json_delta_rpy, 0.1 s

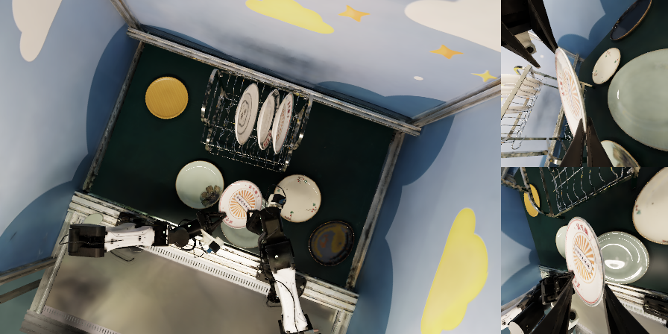R 218 -109 253, 22 47 -85, -12 -86 -50, 42. L 172 -4 170, 66 -72 -21, -47 -17 -87, 5. Camera 292 -72 1457, 7 3 -100, 34 -94 0

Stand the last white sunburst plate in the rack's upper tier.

{"right": {"position": {"x": -1.5, "y": -2.5, "z": 7.2}, "rotation": {"roll": 0.2, "pitch": -0.1, "yaw": 0.0}}, "left": {"position": {"x": -0.4, "y": -0.1, "z": -0.5}, "rotation": {"roll": 0.1, "pitch": 0.0, "yaw": -0.3}, "grip": 0.00}}
